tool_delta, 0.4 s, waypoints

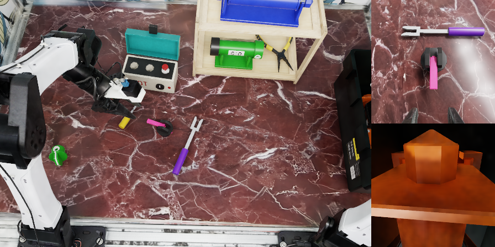R 481 751 327, -7 100 4, 100 7 -3, 46. L -128 739 366, 67 71 -23, -35 2 -94, 33. Camera 822, 1 91 41, 100 -1 0

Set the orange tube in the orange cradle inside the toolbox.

R503501501500501500454 L500500500500500500501
